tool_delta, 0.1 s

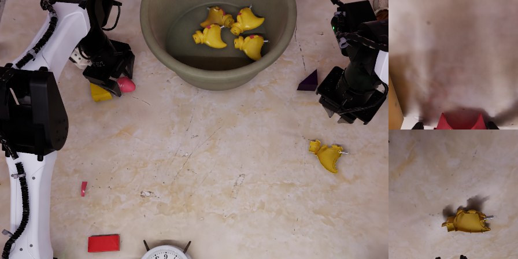R 246 734 335, 0 100 -2, 77 -1 -63, 16. L -200 835 470, 22 97 -14, 45 3 89, 50. Camera 850, -4 92 39, 100 4 0

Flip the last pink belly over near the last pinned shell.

R500500500500500500499 L500503502499501501501
